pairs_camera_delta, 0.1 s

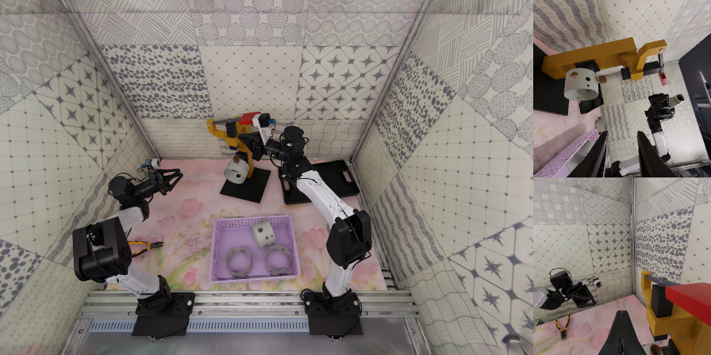R -84 -138 702, -92 -36 16, 38 -69 62, 0. L -348 -14 802, 82 -48 30, 6 -47 -88, 32. Camera 895, 1 -63 -78

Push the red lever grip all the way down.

R: position x=+14 y=-51 z=-34 rotation rx=+0.7 ry=-6.3 rz=-2.5 | L: grip=+1
